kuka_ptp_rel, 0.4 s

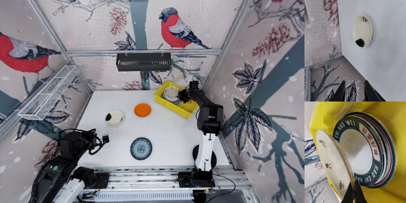R joints -5 130 105 -27 -28 59, 576 -280 106, 57 42 -70, -58 -40 -71, 5. L joints -10 24 28 -37 -9 83, 223 290 186, 84 2 -54, -54 -2 -84, 30. Camera -52 -56 795, 64 0 -77, -1 -100 -1

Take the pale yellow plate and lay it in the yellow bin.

R: PTP_REL {A1 0.09, A2 0.32, A3 -0.90, A4 1.30, A5 0.21, A6 0.03}
R: GRIP(0.0)
L: PTP_REL {A1 4.55, A2 -1.43, A3 -0.10, A4 -1.05, A5 3.61, A6 2.58}
L: GRIP(31.1)
